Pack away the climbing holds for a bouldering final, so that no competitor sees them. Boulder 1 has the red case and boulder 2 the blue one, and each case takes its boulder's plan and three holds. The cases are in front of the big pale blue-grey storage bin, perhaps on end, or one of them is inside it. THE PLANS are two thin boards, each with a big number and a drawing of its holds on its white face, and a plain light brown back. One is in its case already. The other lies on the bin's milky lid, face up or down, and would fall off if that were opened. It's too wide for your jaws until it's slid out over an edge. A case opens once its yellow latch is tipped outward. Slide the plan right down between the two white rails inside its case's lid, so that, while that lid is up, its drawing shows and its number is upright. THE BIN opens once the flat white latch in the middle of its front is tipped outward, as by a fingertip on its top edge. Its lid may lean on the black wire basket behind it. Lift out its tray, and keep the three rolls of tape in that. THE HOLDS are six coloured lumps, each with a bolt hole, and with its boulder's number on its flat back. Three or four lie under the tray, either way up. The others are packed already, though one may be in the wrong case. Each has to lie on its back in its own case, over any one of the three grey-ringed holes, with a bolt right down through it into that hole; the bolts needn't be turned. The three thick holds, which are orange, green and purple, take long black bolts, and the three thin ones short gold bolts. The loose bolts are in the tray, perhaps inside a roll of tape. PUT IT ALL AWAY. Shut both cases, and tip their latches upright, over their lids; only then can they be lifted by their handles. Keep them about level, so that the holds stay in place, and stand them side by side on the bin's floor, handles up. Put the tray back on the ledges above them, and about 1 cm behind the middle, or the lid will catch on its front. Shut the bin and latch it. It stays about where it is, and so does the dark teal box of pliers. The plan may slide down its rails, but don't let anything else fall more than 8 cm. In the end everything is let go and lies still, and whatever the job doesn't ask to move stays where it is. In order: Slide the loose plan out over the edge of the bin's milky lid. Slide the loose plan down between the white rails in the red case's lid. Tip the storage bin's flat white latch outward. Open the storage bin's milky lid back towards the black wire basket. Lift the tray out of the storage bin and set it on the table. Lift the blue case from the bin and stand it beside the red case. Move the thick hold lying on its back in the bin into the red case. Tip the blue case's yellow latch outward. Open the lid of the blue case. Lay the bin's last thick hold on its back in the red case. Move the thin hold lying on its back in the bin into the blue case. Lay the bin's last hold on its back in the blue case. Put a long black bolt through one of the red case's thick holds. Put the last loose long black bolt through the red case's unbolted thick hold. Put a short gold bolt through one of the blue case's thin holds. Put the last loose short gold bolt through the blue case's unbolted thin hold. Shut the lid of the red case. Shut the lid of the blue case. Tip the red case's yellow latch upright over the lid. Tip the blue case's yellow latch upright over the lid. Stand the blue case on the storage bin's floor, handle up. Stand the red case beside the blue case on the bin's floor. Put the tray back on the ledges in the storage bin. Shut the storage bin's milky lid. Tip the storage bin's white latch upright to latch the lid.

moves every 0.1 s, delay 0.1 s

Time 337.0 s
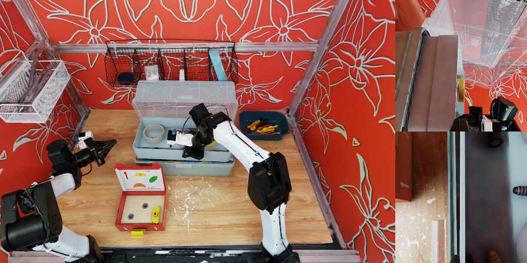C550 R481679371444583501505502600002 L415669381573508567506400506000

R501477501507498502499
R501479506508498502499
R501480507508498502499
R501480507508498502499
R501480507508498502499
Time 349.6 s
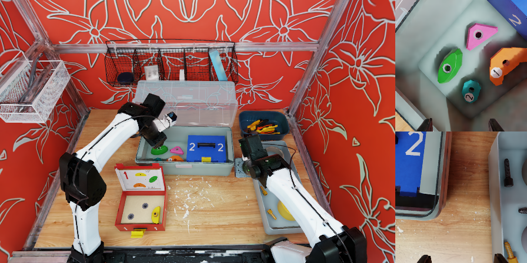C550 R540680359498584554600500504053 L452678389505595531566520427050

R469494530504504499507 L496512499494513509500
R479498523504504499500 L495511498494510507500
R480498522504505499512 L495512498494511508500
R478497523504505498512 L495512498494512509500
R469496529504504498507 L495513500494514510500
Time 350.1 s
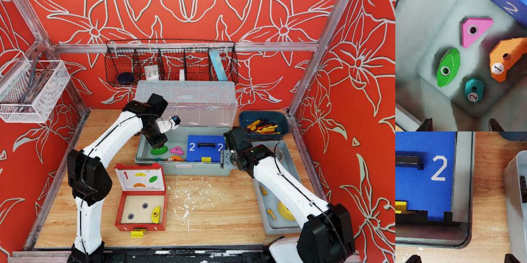C550 R529677368498582557600501502070 L453681391503596526553521418050

R478499522503504498500 L495511498495511508500
R480500522503504498512 L494513497494511509500
R478499523503504498512 L494514498494512510500
R470498528503503498507 L494516500494514511500
R479502519502503497500 L493515498495511509500
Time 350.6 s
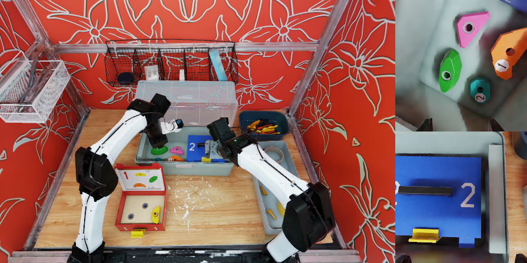C550 R517674378497580560600503501084 L453683392499597523539521410050

R481505517501504497511 L493523501495507507500
R483505517501504496511 L494529505496504505500
R480505520501503497506 L494533507496502504500
R482507517501503496500 L494537508496500504500
R491509510500503496500 L493538508495499504500
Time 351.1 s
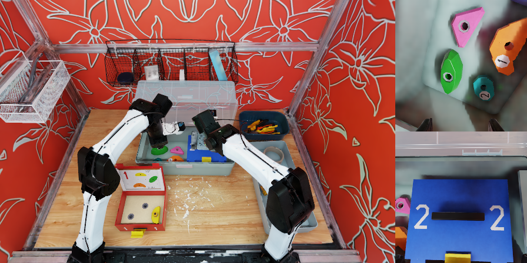C550 R507672385497578562600505500095 L454684393498597523530522407050

R497514507500502495500 L492537506494499504500
R502518505500502495500 L491536504494499504500
R503520506500502495500 L490535503493498505500
R502522506499502495500 L489535502493498505500
R503525506499502495500 L488535501493498505500
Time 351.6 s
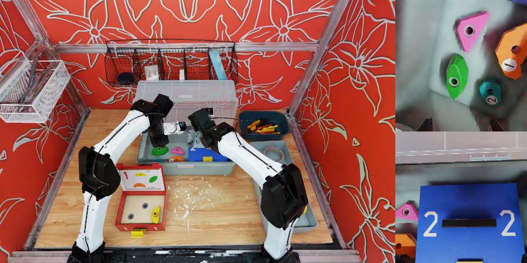C550 R504673388497578563600505499095 L455685394499597525528525407050

R504526506499502495500 L488534501493498505500
R500500500500500500500 L500500500500500500500
R500500500 L500500500
L500494502
L499492503
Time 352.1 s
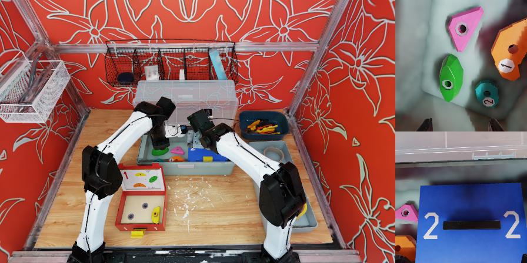C550 R504675389497578562600505499095 L455688393496597522527522406050

L499493502
L499492502
R502507505 L497492496501499499500
R502514511500500498500 L495491490500499500500
R504523512500499497500 L494495485499499501500
R506532513500499496500 L494496482498499501500
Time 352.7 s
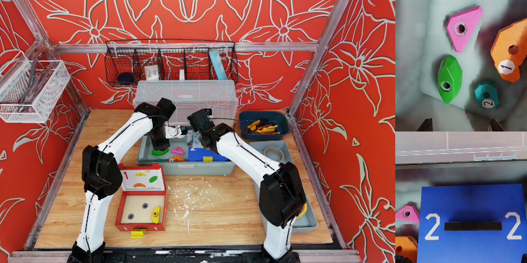C550 R503675390496577563600506499095 L455690393496598521526521406050

R508540512499499494500 L496499485
R508544510498498494500 L498501491
R505534508499498495500 L500497494504499498500
R504523506499499496500 L502495501504499498500
R502515505500499497500 L502492506505499498500
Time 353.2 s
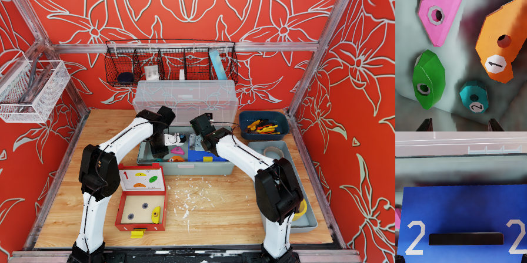C550 R505684392498578563600503499095 L453698389493598516526518405050

R502513504500499497500 L502492507505499498500
R502514503499499497500 L501493504503499499500
R503515502498499496500 L499496503
R504514501498499496500 L497498503
R504511499498500497500 L497500505
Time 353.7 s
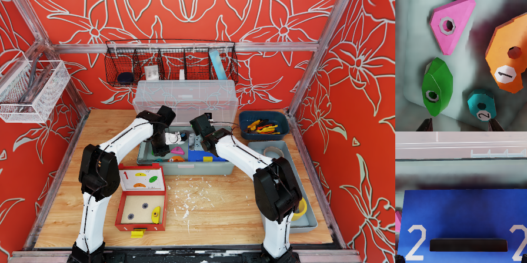C550 R505685394498577563600502501095 L454698391495598521526521406050

R503505499 L497502506
L498502507
L498499506
L499496505
L499495503
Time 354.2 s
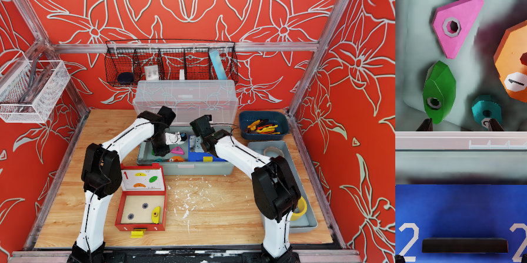C550 R506687393499578562600501501095 L454701393495598520527521406050

L499494501
L498494500
L498494500
L498495500
L498495499
L498497498
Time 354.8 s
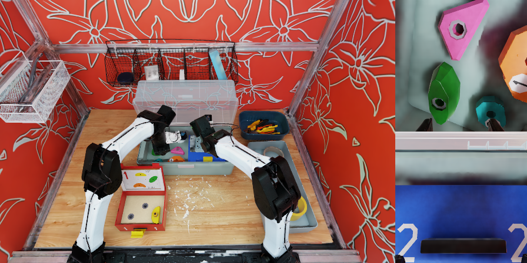C550 R506687393500578562600500500095 L454700395495598521527522406050

L498498498
L499498498
hold
hold
R499503503 L498506505500501500500
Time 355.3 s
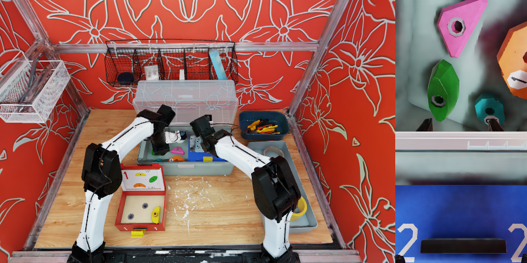C550 R506687393500578562600500500095 L453699394495598520527521406050

R498507506 L497511509499501500500
R498507506 L498512509
R498507507 L498511513
R499504507 L500508513
R499503507 L501504514
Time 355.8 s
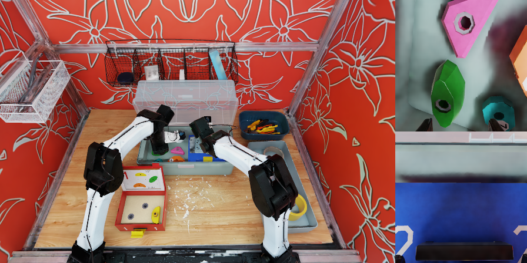C550 R506690394501579561600499500095 L452702396494598519527520406050

R499504506 L500504510
R499506505 L500505505
R500509504 L501505501
R500510503 L502505499
R501511502 L502504499
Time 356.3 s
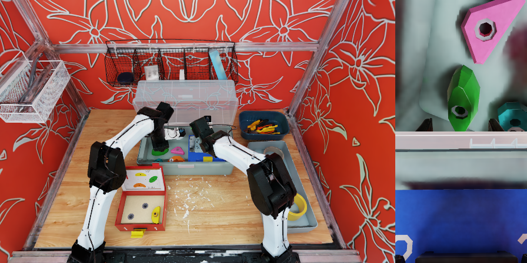C550 R505691396500578562600500500095 L452702401494598521527521406050

R501510500 L503504500
R501508499 L502504500
R501506499 L502503499
R500504500 L502501499
R500504500500499500472 L502500500
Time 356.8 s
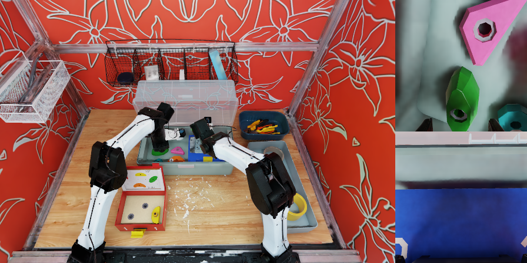C550 R506693396500578563600500499095 L452703401494598520527520406050

R500504499500499500472 L502500500
R500504499500499500484
R498504499499498500488
R498504499499498500488
R499504499499498500488
R499504499
R499504499
R498504499
R499504499
R498504499
R499504499
R499504499
R498504499
R498504499
R498504499
R499504499
R498504499
R499504499
R498504499
R499504499
R498504499
R499504499
R498504499 L500506504
R499504499 L500513508500501501500
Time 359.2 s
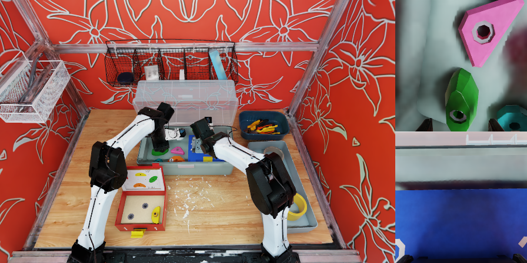C550 R506693397501578563600500499080 L452703401495598519527520406050

R498504499 L500519509
R498504499 L499521509
R499504499 L498518507
R498504499 L498517506
R498504499 L496520502
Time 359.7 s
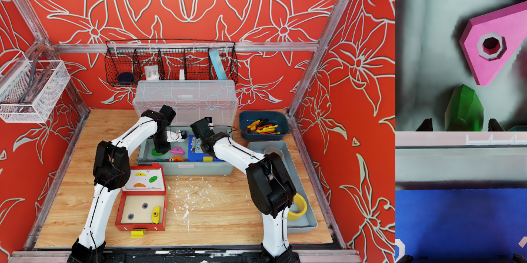C550 R506693397501578563600500499080 L453709403495598519525520405050

R498504499 L495522500
R499504499 L495517499
R498504499 L495509501
R498504499 L496505501
R499504499 L496505501
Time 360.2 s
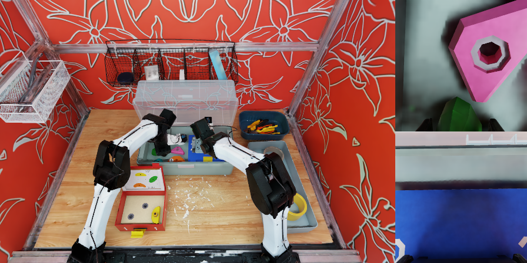C550 R506693397501578563600500499080 L453714402494598518525519405050

R499504499 L496505501
R498504499 L496505501
R499504499 L496505502501499500476
R499503499 L496505501501499500476
R498503499 L496505502501499501486
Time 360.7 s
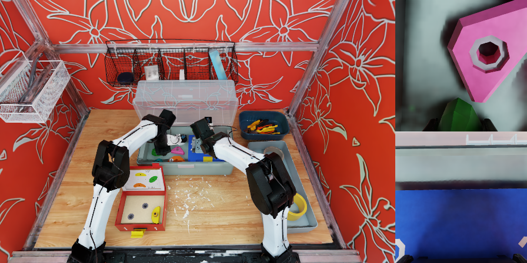C550 R506693397501578563600500499080 L453714402495598519525520405040

R498504499 L496504502500499501487
R498504499 L496504502500499501487
R499504499 L496504502500499501487
R499504499 L496504501
R498504499 L496504501
R498504499 L497504501
R499504499 L497504501
R499504499 L496497498
R498504499 L495489495
R498504499 L495482494
R499504499 L496474494
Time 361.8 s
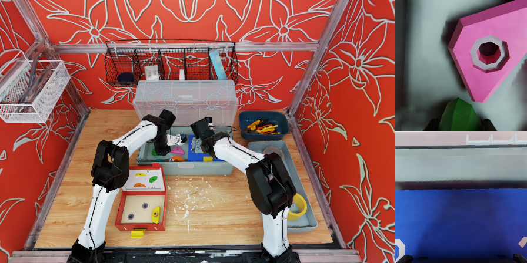C550 R506693397501578563600500499080 L453714402495598520525520405039

R499504499 L497468488
R499504499 L499461484
R498504499 L501457479
R499504499 L503453473
R499504499 L504452469
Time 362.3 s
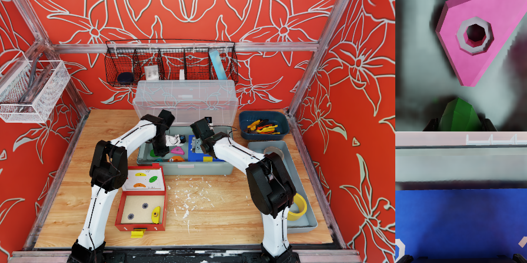C550 R506693397501578563600500499080 L451712399494598517526518405039

R499504499 L505453469503500499490
R499504499 L506454470503500499490
R498504499 L504454472
R499496499 L501450479
R499488499 L499446485
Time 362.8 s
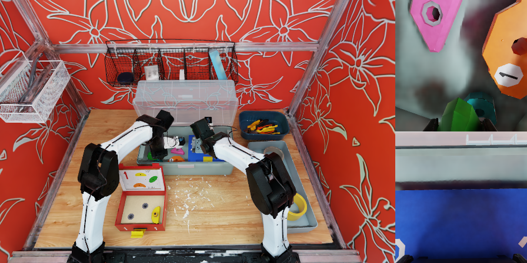C550 R506693397501578563600500499080 L451703390494598518525518405039

R499480498 L493442488505499499490
R499473498 L490436489507500499490
R499473499 L489439489508500499490
R498474500 L489446491508500499490
R498476503503500502490 L488456493507500500490
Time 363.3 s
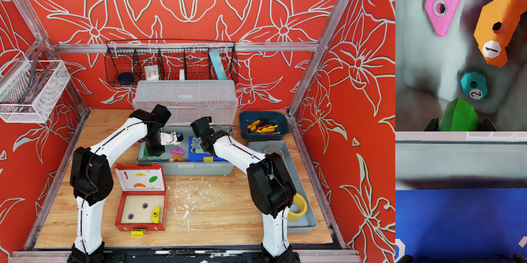C550 R506693395501580560600499501080 L451692387496598520526521406039

R498476504504500502490 L486461493506500502490
R498476504504500502490 L485464493505499502490
R498476504504500502490 L484465492505499503490
R498477505505501502490 L482464492505499503490
R497478506506501503490 L481463492505499503490
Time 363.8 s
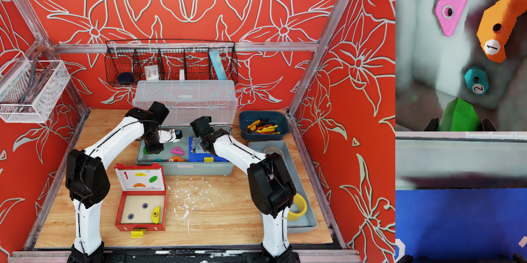C550 R507692394501581558600498501080 L450687387498597524525523406039

R497479507506501503490 L482466492505499503490
R497480508507501503490 L487470492504499502490
R497481507506501503490 L495474492504501501490
R498484505506501503490 L498476492503501500490
R498487505505501502490 L498476492503501500490
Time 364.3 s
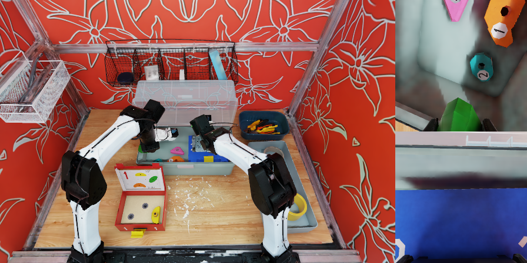C550 R506690395501581559600498501080 L446684386494597525527525407039

R499491505504501502490 L498476492503501500490
R500497504 L499478493503501499490
R501500503 L501483496503501499490
L502491500
L502498502
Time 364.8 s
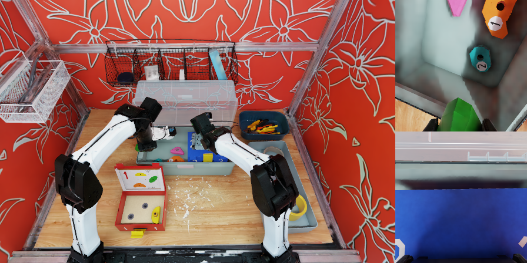C550 R506687396499578562600501501080 L444678384494596527526527408039

R501502500 L502501502
R500502500 L501502501
R500502499 L501502501
R500502499 L501503501
R500502499 L501503501
R500502499 L501503501
R500502499 L501503501
R500503499 L501502501
R501502500 L501502501
R499499496 L499488496500502500490
R498496492499501499490 L497474492500505500490
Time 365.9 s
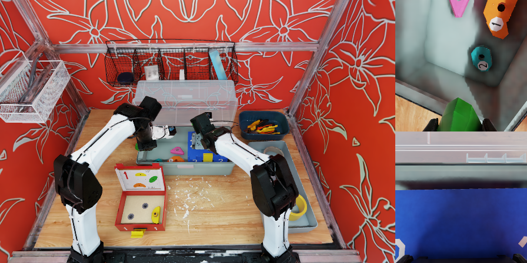C550 R506686396499578562600501500080 L445677384495596528526528408039

R497493488 L495463487500506500490
R497486487 L494458480501507499490
R495480487498501499490 L492458473502507499490
R494475489 L491457468503508499490
R496467491 L493450460507509498490
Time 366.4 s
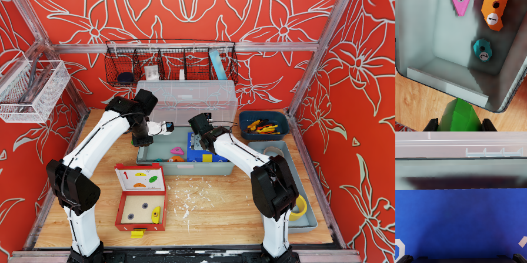C550 R505684394501579562600500498080 L443666381496595531520531407039

R499464489 L494447453509510497490
R502465487 L495457448508509498490
R503467486 L494471448505508499490
R503471486 L495486452502506501490
R501472487498500498490 L496498455499505502490
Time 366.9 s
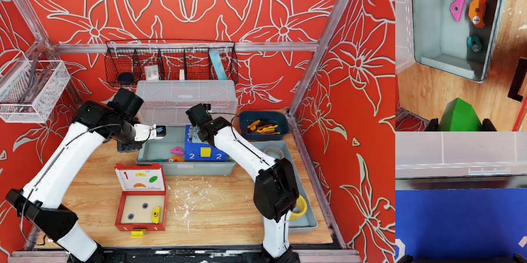C550 R504671394500578563600502497080 L443647364505590542510542410039

R500472487497500498490 L497505455498505502490
R499471488497500498490 L496507454498504501490
R499477482497500497490 L496513456498503500490
R500489475496500496490 L497519459497502499490
R501500469494499495490 L498525464496502499490
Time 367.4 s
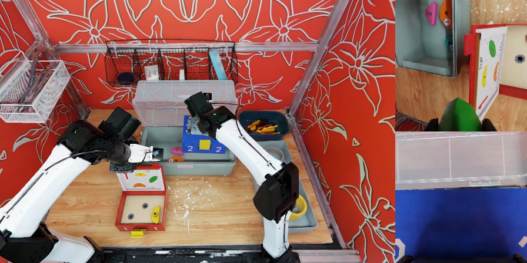C550 R503657392499575566600504497080 L443649346507591540499540408039

R503500462494499496490 L501532475495501499490
R506495460496500497490 L504537484494501498490
R508494459497501498490 L506541489493500498490
R509496457497501498490 L508543492493501497490
R510501457497502497490 L510542493493501496490
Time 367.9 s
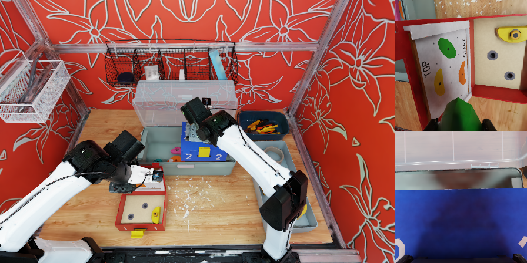C550 R502653380498577564600504498080 L442663336505595531493531405039

R511504456497502496490 L510542494494501496490
R511506455497501496490 L510542495494502496490
R513507454498501497490 L509543496495502496490
R513508457498501497490 L509539497495502496490
R514510457498501497490 L509535500497502496490
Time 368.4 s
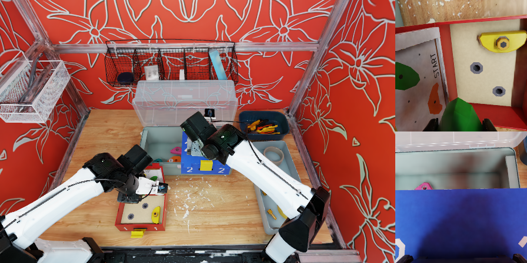C550 R503651365496576565600506499080 L443679334504597523492523403039

R514512457498501497490 L510532503498502496490
R513514461498501496490 L509529503499501497490
R513520460497501496490 L506520500499501497490
R513525461496501495490 L503511497
R513528465496501494490 L501506495
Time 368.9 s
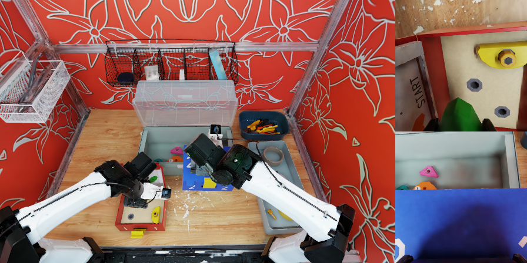C550 R505651348491575566599510501080 L445691335505598521490522403039

R513534468496502492490 L500505494
R514538470496503490490 L499504494
R514539474497503489490 L499503494
R514540477497503489490 L499503494
R515537481498503489490 L499503494
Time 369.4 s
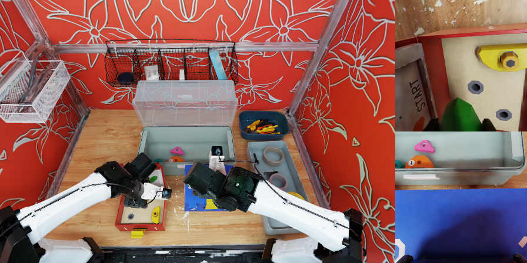C550 R507661334491578562600509503080 L445692335506597522490522403039

R515534485499503490490 L500502495
R513529488500503491490 L500501497
R512525494501503491490
R511523498501503491490
R512521500501502491490
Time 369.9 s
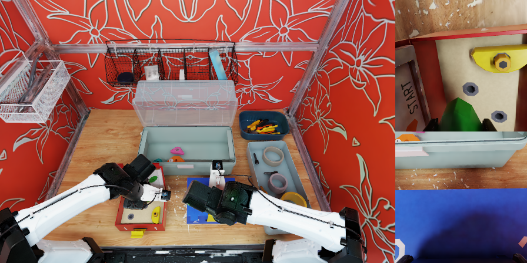C550 R508671328494580560600507501080 L445692334508598520490521403039

R512520500501501491490
R512520499501501491490
R512519499501501490490
R512518499501501490490
R512517499501500490490
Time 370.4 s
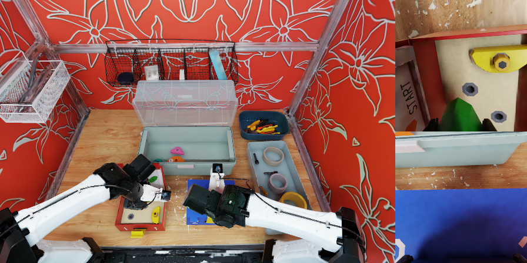C550 R508675329494579561600508500080 L445692334508598520490521403039

R513516499500500490490
R513513499500500490490
R513511499500500489490
R514510499500500489490
R514511499500500489490
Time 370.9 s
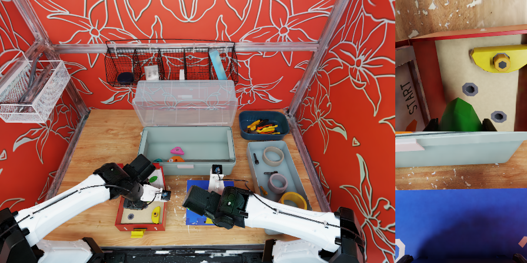C550 R507677329493579561600509500080 L445692334508598520490521403039

R514511499500500489490
R514510499500500489490
R512509498500500491490
R508507498499500493490
R504505499499499496490
R501502500
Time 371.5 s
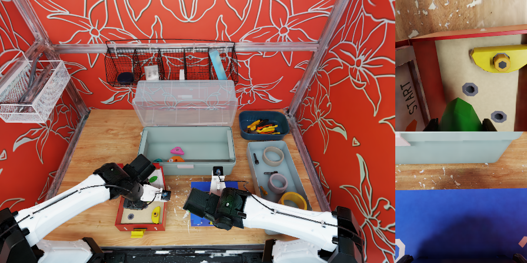C550 R511679328500579561600501499080 L445692334508598520490521403039

hold
hold
hold
R497507501 L503507502500499501490
R495514502 L506514504500498500490
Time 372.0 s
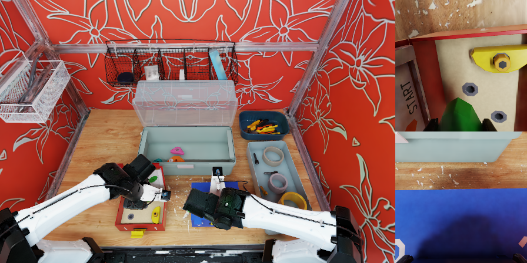C550 R511679328500579561600499500080 L445692334508598520490521403039

R495521502 L507521504
R495523502 L506526504
R495519501 L506527504
R495516502501501503490 L505526505
R494513502501501503490 L506524505
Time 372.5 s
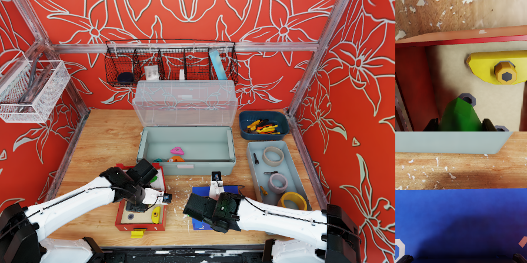C550 R511687328503580560600497500080 L445700334507598519490520402039

R494512502501501503490 L505523504
R495512502501501503490 L505521503
R495512501501501503490 L504520502
R496512501501501503490 L503514502
R497513501501501503490 L502509501
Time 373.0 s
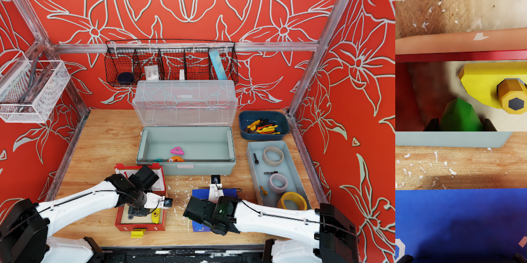C550 R511693328503580560600497500080 L445709333507598519491520402039

R498508501501501503490 L503504502
R498507500501501503490 L503503502
R498507500500501503516 L503503501500499500514
R498506501500501503516 L503503501500499500510
R497506500499501503512 L503503501500499500507
